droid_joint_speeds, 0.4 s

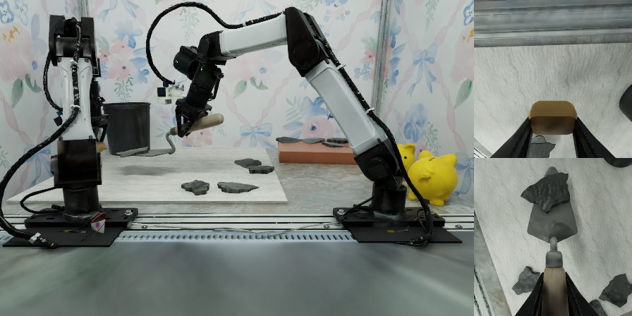R joints 56 126 120 -57 -5 -14, 287 143 142, 17 39 -90, 94 -34 2, 27. L joints 20 123 107 -73 1 -68, 397 446 87, 1 -1 -100, 100 -5 1, 51. Camera -598 2 275, 97 -1 -23, -1 -100 0

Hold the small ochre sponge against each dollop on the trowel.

[0.00, 0.00, 0.02, -0.01, 0.00, 0.00, 0.82, 0.00, 0.01, 0.01, -0.01, 0.00, 0.00, 0.57]
